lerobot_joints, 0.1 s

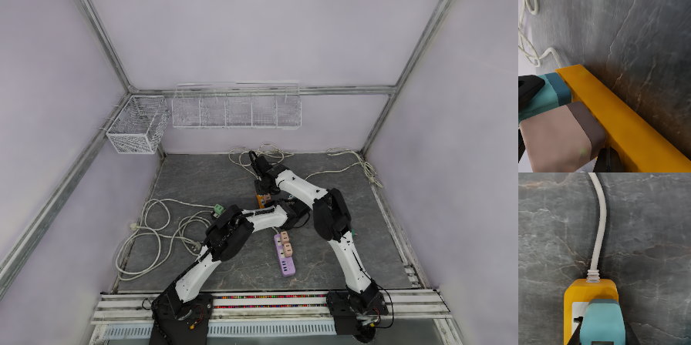R joints 37 135 117 -48 10 20, 461 9 67, 41 11 -90, 25 -97 0, 26. L joints -56 134 98 -43 -53 13, 378 -8 42, 72 34 -61, -54 -28 -79, 0. Camera -109 41 884, 63 -1 -77, -2 -100 0
{"right_j1.pos": 37.2, "right_j2.pos": 135.2, "right_j3.pos": 116.7, "right_j4.pos": -47.9, "right_j5.pos": 9.5, "right_j6.pos": 19.6, "right_grip.pos": 28, "left_j1.pos": -55.7, "left_j2.pos": 133.6, "left_j3.pos": 97.8, "left_j4.pos": -42.7, "left_j5.pos": -52.5, "left_j6.pos": 12.7, "left_grip.pos": 0}

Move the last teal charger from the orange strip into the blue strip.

{"right_j1.pos": 37.3, "right_j2.pos": 134.7, "right_j3.pos": 118.7, "right_j4.pos": -49.9, "right_j5.pos": 9.5, "right_j6.pos": 19.4, "right_grip.pos": 0, "left_j1.pos": -55.3, "left_j2.pos": 134.5, "left_j3.pos": 97.3, "left_j4.pos": -43.4, "left_j5.pos": -50.5, "left_j6.pos": 12.7, "left_grip.pos": 0}
